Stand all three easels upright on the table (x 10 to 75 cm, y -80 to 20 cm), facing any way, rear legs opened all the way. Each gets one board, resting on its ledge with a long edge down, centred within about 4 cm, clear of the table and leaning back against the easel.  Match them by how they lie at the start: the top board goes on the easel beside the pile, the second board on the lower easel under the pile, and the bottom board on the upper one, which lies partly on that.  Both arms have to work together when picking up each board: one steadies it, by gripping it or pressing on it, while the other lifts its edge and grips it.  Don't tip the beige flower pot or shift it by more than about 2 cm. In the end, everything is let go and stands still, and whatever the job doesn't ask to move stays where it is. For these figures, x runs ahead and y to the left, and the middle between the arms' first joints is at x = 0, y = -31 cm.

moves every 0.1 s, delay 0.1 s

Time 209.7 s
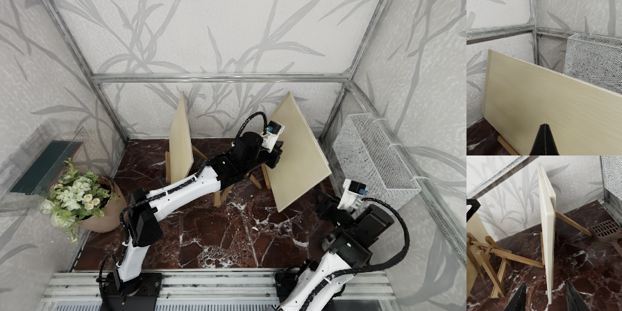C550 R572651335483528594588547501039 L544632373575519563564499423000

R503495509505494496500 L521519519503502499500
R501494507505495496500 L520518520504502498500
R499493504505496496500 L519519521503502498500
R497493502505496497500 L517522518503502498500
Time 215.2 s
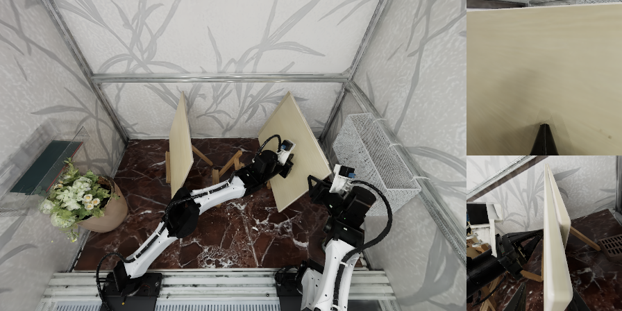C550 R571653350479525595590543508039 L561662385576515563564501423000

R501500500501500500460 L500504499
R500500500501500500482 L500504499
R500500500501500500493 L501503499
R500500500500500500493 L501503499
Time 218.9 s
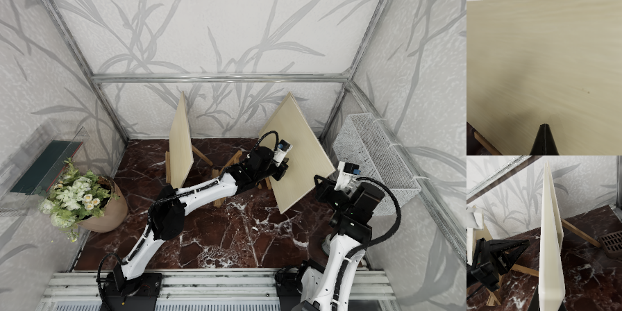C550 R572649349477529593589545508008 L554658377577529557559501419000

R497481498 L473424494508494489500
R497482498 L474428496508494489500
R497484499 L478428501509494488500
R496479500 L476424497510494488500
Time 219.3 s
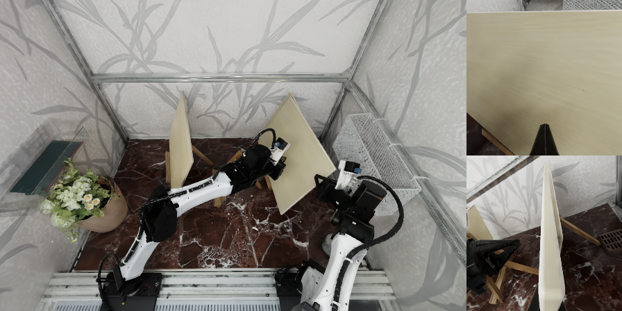C550 R572648348477531592589546506008 L550653374577529557559501419000

R494473499502500502493 L471424491508494489500
R495474500503500502493 L473428493508494490500
R495477500504500502493 L478429498509494488500
R495474500505499500493 L476428497509494488500
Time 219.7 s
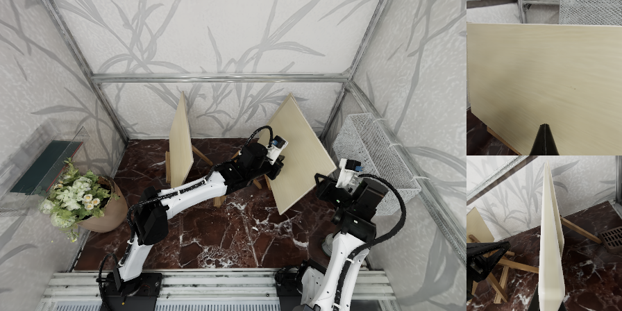C550 R572646348477533592588548505008 L547647371578529556558501419000

R495467500505499499493 L467435492508494490500
R494461500505499499493 L458434485508494490500
R495464501506499498493 L463433489509493489500
R496469502508499496493 L473433496510493487500
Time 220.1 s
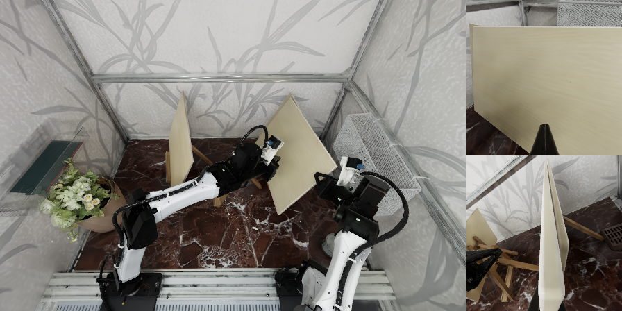C550 R570643348476535591586552503008 L541644366577530556558501419000

R497465502509499495493 L472436495509493487500
R497457503510499494493 L463444491508493489500
R497448504511499494493 L453441485508493489500
R498453504512499494493 L461434490510493487500
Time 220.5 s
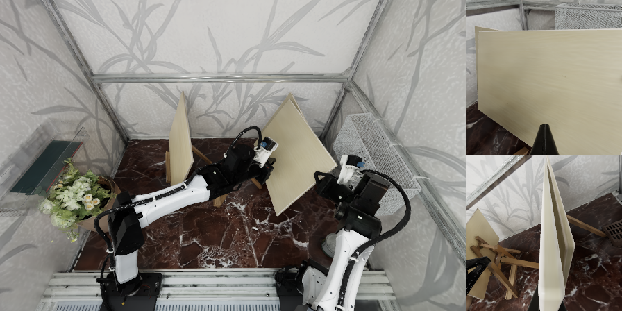C550 R570641347476537590585553501008 L535641361578531555558501418000

R498461503512499494493 L472433497510493486500
R498462502511499495493 L471439496509493487500
R498463502511499495493 L474451499508493490500
R498454503512499494493 L464449492508493490500
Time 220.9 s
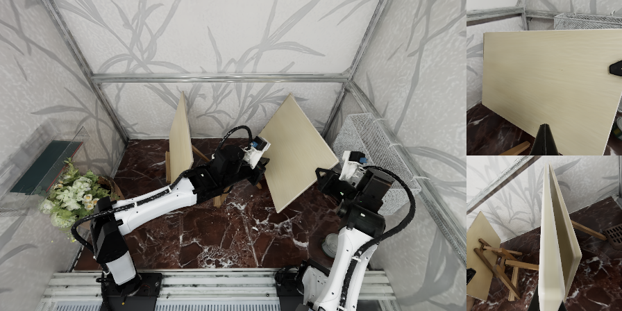C550 R570637348476536590585553501008 L529636357578528555558501418000

R497448503512500493493 L457440487509493488500
R497444503512500493493 L450439481509493488500
R497451503512500494493 L460441488509493488500
R499461502511500494493 L472447497508493489500
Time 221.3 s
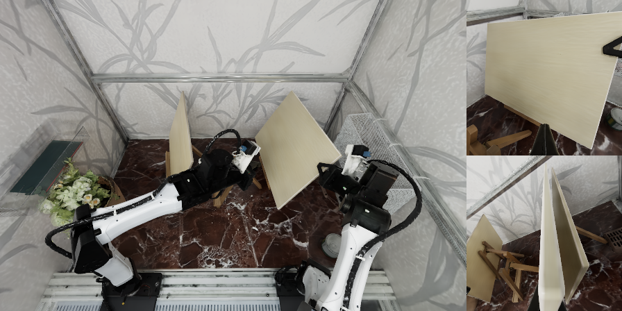C550 R569629348477535591585552502008 L519631350579527555557501418000

R499461502510501495493 L469461498506492492500
R499454502510501495493 L459473494504492494500
R498445502512502495493 L449473490503491494500
R497439501514502494493 L445471491503491494500
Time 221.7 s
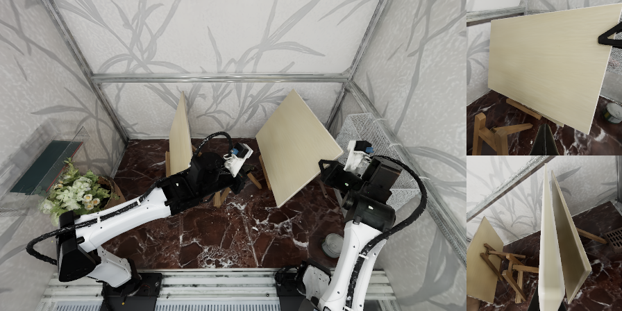C550 R569626348478537590584554499008 L514633347578530555557501418000

R496439500514503493493 L447473493503491494500
R497440500513504494493 L448484496501491495500
R498451501512504494493 L460485502502491495500
R498452500512505494493 L462488502502491496500
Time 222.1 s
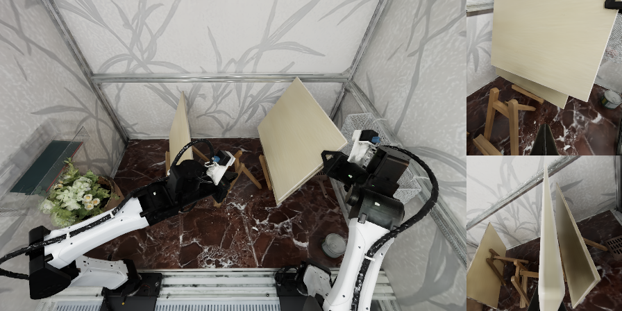C550 R568616348480535592585552499008 L501635342576534556560499420000

R498451499512505494493 L461488501502492496500
R497444499513506494493 L454493499501492497500
R499447499515505493493 L463484502502493495500
R496447498516505493493 L465485501503493495500
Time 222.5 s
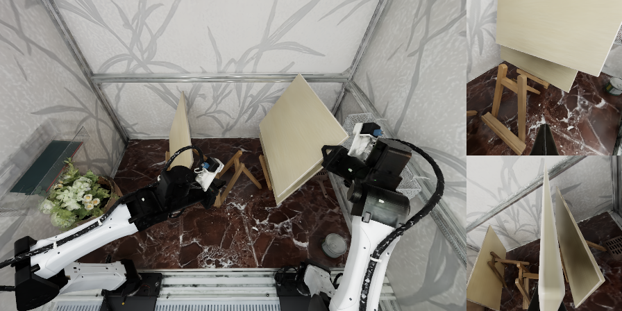C550 R566610348483536592586551496008 L491642340572541556562498422000

R494448497516505494493 L465491501502493496500
R491444497516505494493 L458500499501493498500
R495447497517505494493 L467491501503493496500
R497447497518506495493 L469490501503493496500
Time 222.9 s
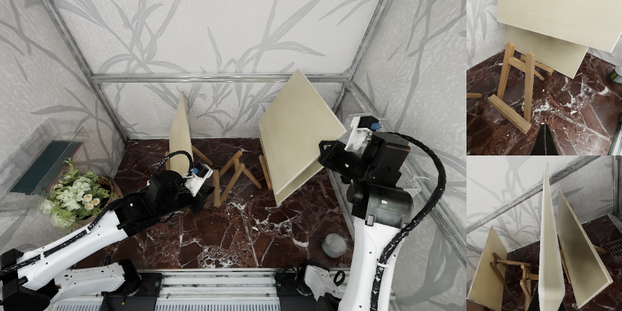C550 R562605348484536592587549496008 L482649338568548555564497423000

R497449497518506495493 L468494501503493497500
R494446496518506496493 L461502501502492498500
R497448497519505496493 L469494502504493497500
R499448497519506497493 L472494501504494498500
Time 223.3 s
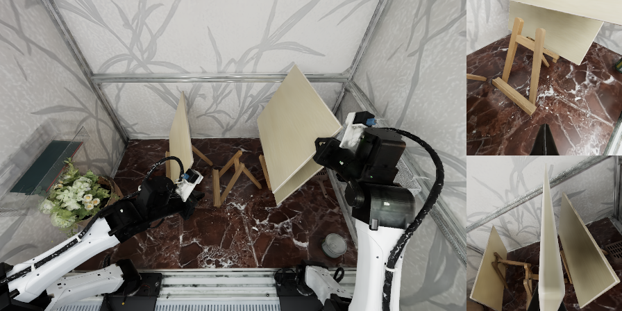C550 R558602347485536592588547496008 L473656336565553555567495426000

R500449497519506498493 L472497501504494499500
R497446496520507498493 L465505501503492501500
R500448497520506499493 L472498502505493500500
R500448496521506500493 L474499502505493500500
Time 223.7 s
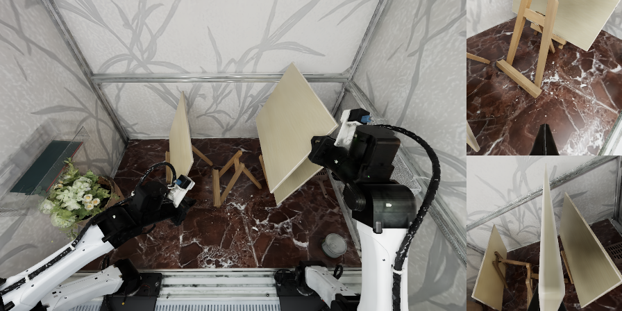C550 R555600347486536592590544497008 L465663333560559553570493429000

R502448497520507501493 L473502502505493501500
R500447497521508501493 L467510502504492502500
R502447497521507502493 L474501504505493501500
R502447496521507503493 L476502504506494501500
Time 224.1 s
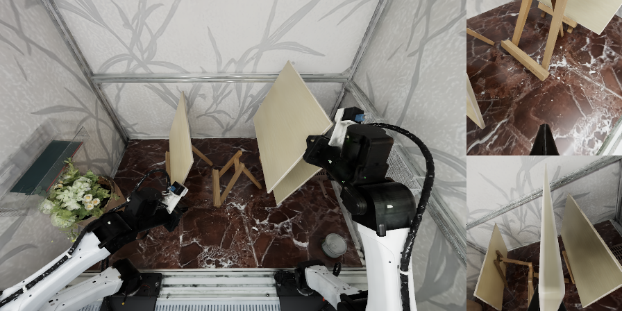C550 R551599346486536592591542497008 L457671331555565552573493432000

R504446497521508503493 L476505504506494502500
R502445496521508503493 L471513502504492503500
R505446497521508504493 L478503504506493502500
R505448497520508505493 L479503505506493502500
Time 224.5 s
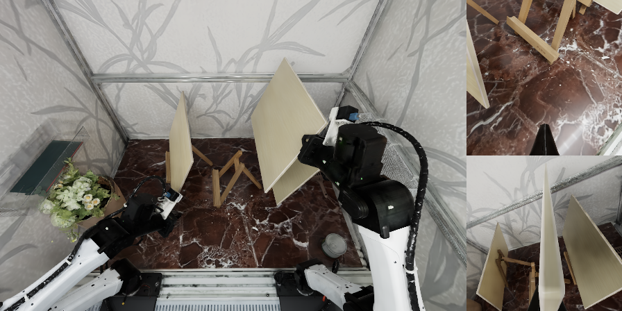C550 R548597345486534593592540499008 L449680329549571551576494436000

R506449497520509506493 L477506505507493503500
R503449496520509506493 L472514503506492504500
R500448495520509507493 L471516501506492504500
R499447495520510508493 L473515501506493504500
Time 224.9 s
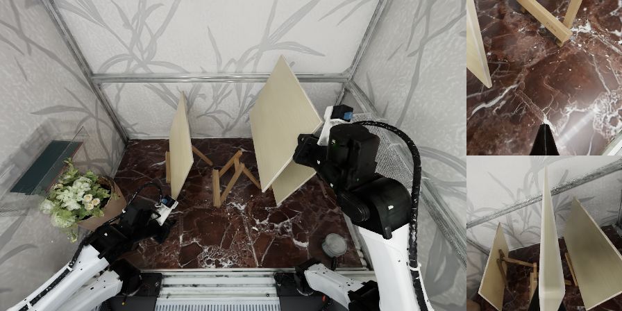C550 R544595345487533593592538499008 L443689326543575550579495439000

R499447494520511509493 L482503506508494502500
R500449494519513510493 L490492510509496501500
R501451494519514512493 L496484513510497500500
R502452495518515513493 L497482515511497499500
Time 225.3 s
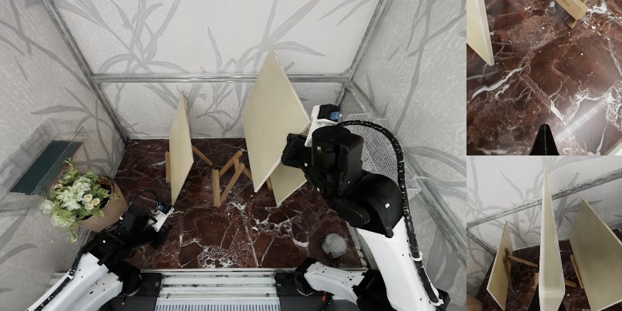C550 R536593343485530594593535503008 L438695323539578549581496442000

R501455495517515515493 L497482515511497499500
R498456495516514516493 L497482515511497499500
R493460494515512517493 L497483514510497499500
R490463493514511518493 L498485513509497499500
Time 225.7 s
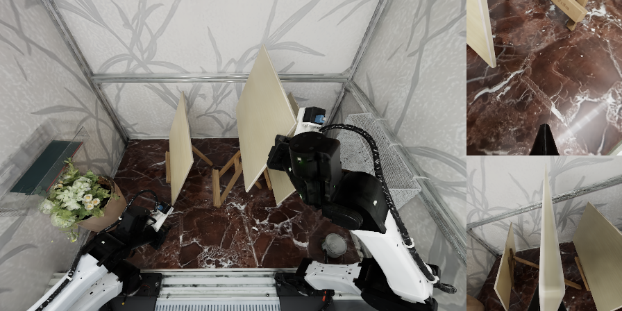C550 R527592340486527595594534505008 L438694324539576551581497442000

R490469492513510519493 L499488510506498499500
R490476493511510518493 L499491507504499499500
R491485495509510517493 L500494504
R492492496507510515493 L501495502
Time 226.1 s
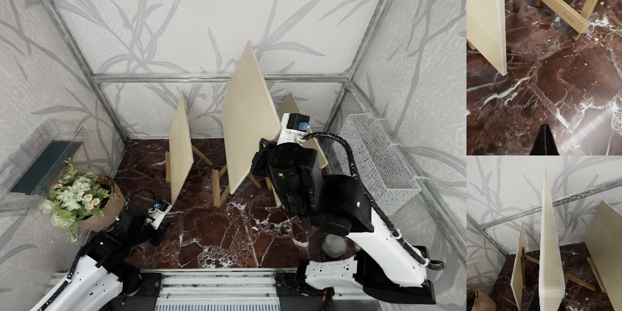C550 R517591337481522596592538510008 L437691326539573556583500444000

R493498496506509515493 L502497500
R494501496505508514493 L501498499
R497503497505507514493
R501502497505506515493
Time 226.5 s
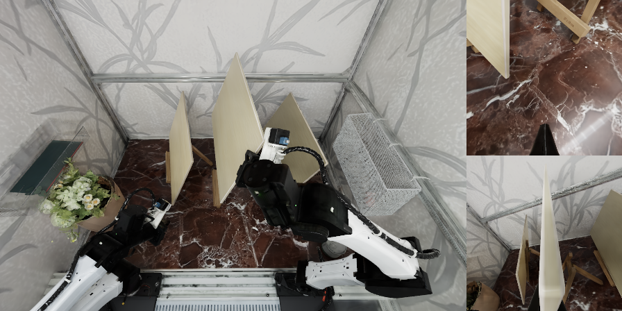C550 R509600334478525594592538511008 L437690327539572557583500444000

R506502498505506516493
R507501498505506516493
R507502499505505516493
R505503500505503515493
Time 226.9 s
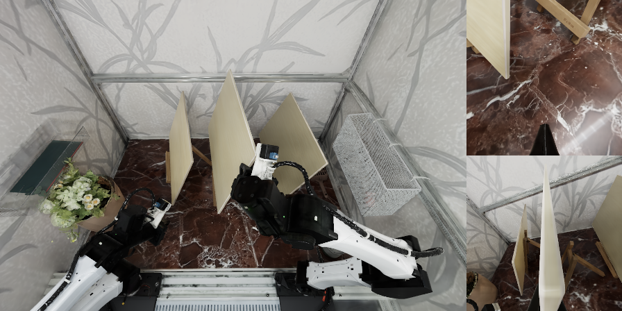C550 R506611333477528593592537512008 L437690327539572557583500444000

R506504502505503514493
R507502503504503514493
R508499505505504514493
R509495506505504514493
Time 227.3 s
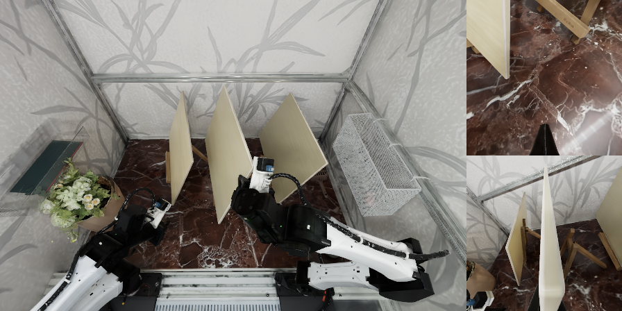C550 R505623331472531591592537515008 L437690327539572557583500444000

R510488507506505514493
R512483507507506514493
R512479507508507513493
R513478507508508512493
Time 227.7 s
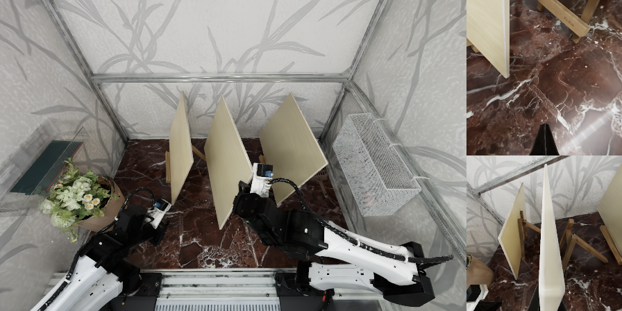C550 R506631332470534589591538516008 L437690327539572557583500444000

R513478508508509511493
R513478508508509511493
R514479508508509511493
R514478508508509511493
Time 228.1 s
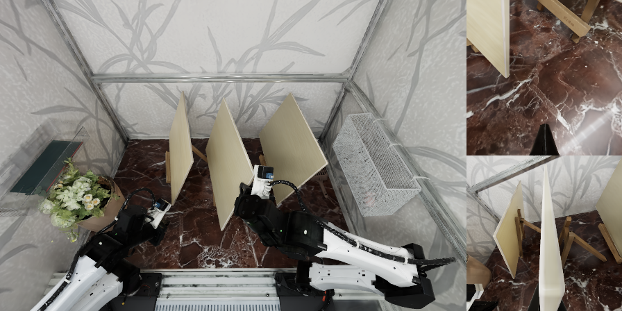C550 R507633332471535589592537515008 L437690327539572557583500444000

R513476508508508511493
R511473507508508511493
R510472506508508512493
R509471506509508512493
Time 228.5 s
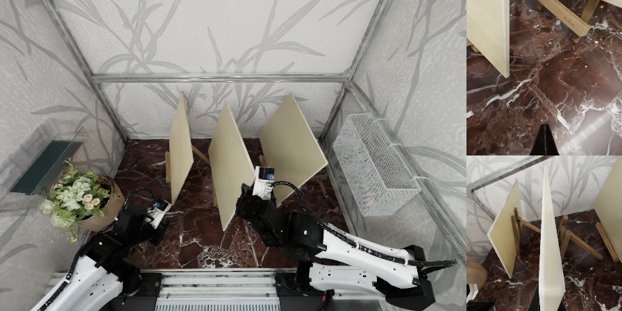C550 R508635332472535589592536514008 L437690327539572557583500444000

R510471507509508512493
R510471507509508512493
R510470507508508511493
R509471506508507511493
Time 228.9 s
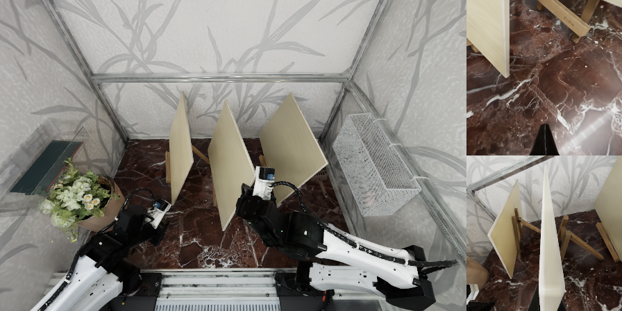C550 R508634332472534590591538514008 L437690327539572557583500444000

R508476506507507509493
R507480506506507507493
R506485505505506505493
R504490503503504503493
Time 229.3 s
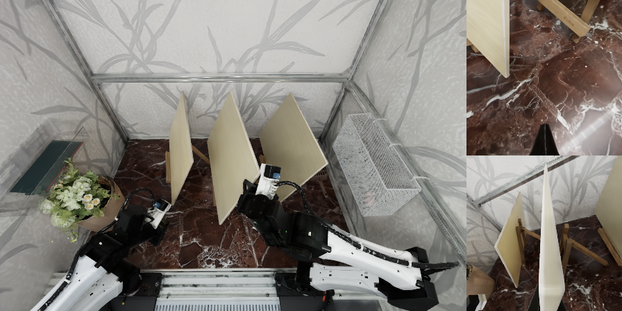C550 R509630333474528592589543513008 L437690327539572557583500444000

R501494501
R499498500
R498499499
R498501499
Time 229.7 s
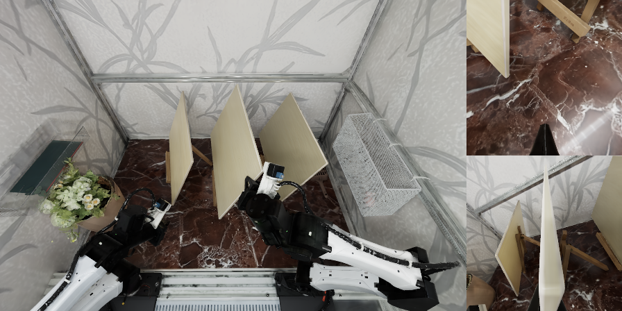C550 R510627334476525594589545510008 L437690327539572557583500444000

R498501499
R498502499
R498502499
R498503499
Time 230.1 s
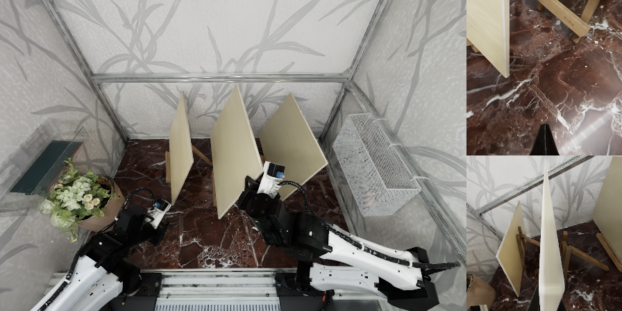C550 R510627334476524594589545511008 L437690327539572557583500444000

R498504499
R498503499
R498503500
R499503500
R499502500
hold
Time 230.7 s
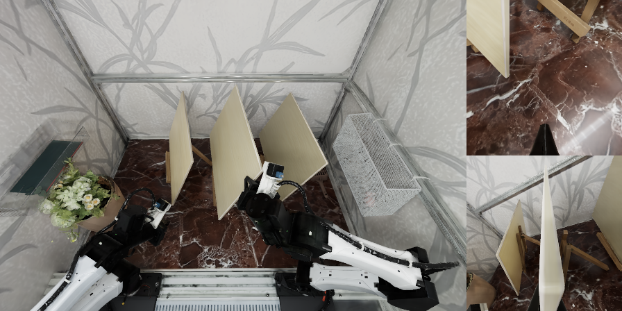C550 R510627334476525594589545511008 L437690327539572557583500444000

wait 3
R499505501501500502493
R498510502502500503493
R498519502502500503493
R499525502
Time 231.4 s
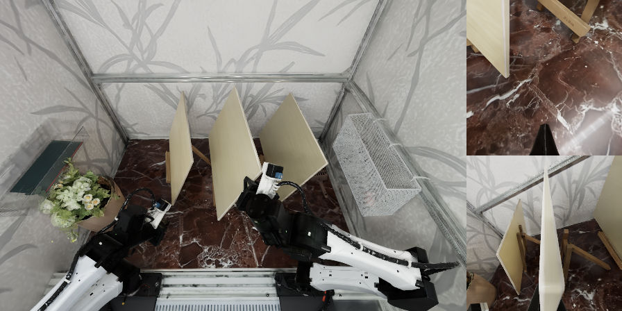C550 R510629334475525594588545511008 L437690327539572557583500444000

R500527502502500501493
R500525502503500502493
R502526501502501501493
R504527501502502500493
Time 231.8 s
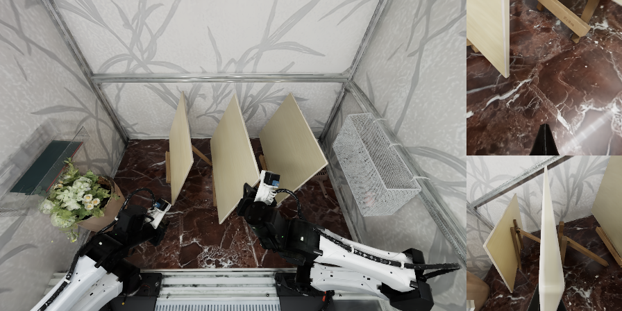C550 R510639335476525594589544511008 L437690327539572557583500444000

R505521501502502501493
R506516500503503501493
R506510500503503502493
R506507500504504503493
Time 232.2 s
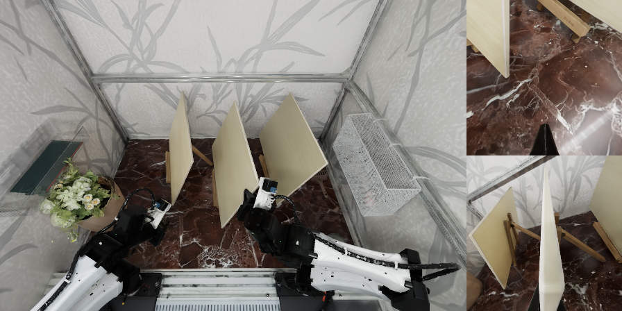C550 R510647334476526594590542511008 L437690327539572557583500444000

R507507500504504503493
R507508499503504503493
R504509498503503502493
R501510498503503502493
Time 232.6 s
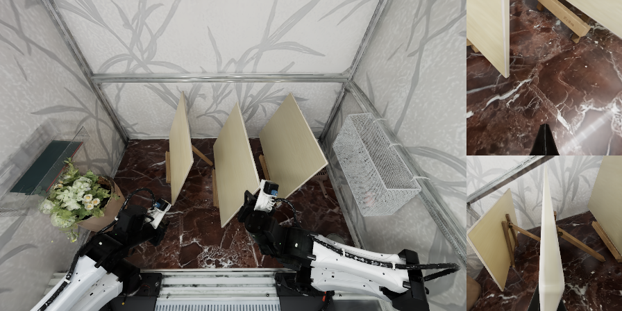C550 R511649334477524594590543510008 L437690327539572557583500444000

R500512498502503502493
R499513499502503502493
R500511500502503502493
R501512500501503501493
